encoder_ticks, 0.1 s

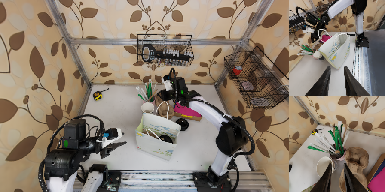R joints 27 105 89 -22 -13 12, 448 -30 220, 58 55 -60, 48 -83 -29, 26. L joints -4 37 71 -80 53 53, 98 164 344, 37 -83 -43, -93 -32 -19, 30. Camera -120 68 893, 63 1 -77, 1 -100 0
2360,3243,3062,1797,1903,2183,26,2005,2474,2851,1141,2653,2647,30

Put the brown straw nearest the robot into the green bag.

2365,3272,3078,1809,1907,2192,26,2005,2474,2851,1141,2653,2647,30
